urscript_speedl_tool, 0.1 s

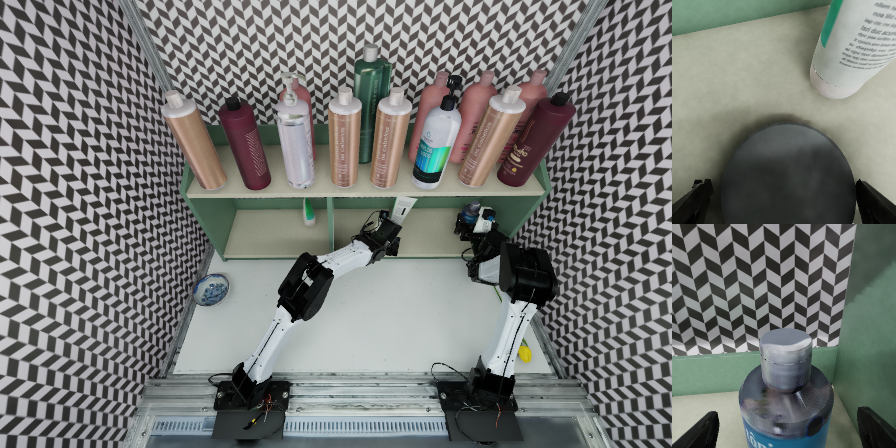R 488 772 653, 9 2 100, 100 0 -9, 86. L 149 828 594, 17 69 70, 97 1 -25, 94. Camera 899, -1 78 63, 100 1 0

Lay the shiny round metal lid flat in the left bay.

speedl(in_tool([-0.001, -0.005, 0.030, 0.03, 0.01, -0.04]), a=5) # right
rq_move(24) # right
speedl(in_tool([0.010, -0.002, 0.016, 0.00, 0.00, 0.00]), a=5) # left
rq_move(0) # left
